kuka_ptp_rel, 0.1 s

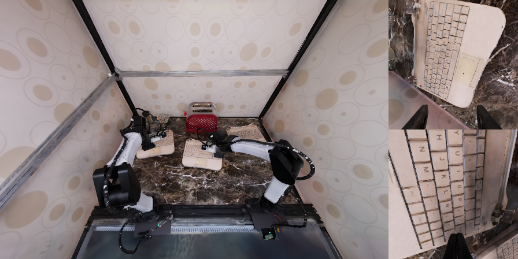R joints 39 104 68 -38 15 -40, 324 -95 62, 36 -2 -93, 91 -22 35, 0. L joints 5 91 72 -49 -1 79, 365 347 156, 39 4 -92, -87 -31 -38, 60. Camera -74 93 799, 64 -4 -77, -6 -100 0

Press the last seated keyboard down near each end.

R: PTP_REL {A1 -0.02, A2 0.27, A3 0.00, A4 0.09, A5 -0.09, A6 0.01}
L: GRIP(60.2)
